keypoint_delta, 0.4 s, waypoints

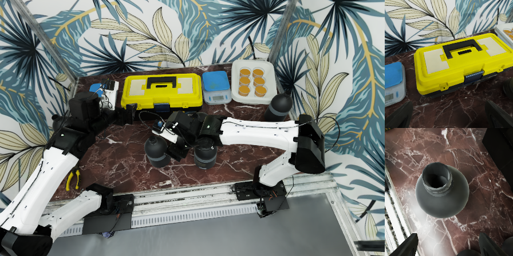R -92 685 333, -55 81 21, 36 1 93, 72. L -260 573 445, 25 47 85, 96 0 -28, 86. Camera 852, -2 86 51, 100 2 0

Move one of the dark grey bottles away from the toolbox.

R489477497485486506475485500 L500501500496501501504500498
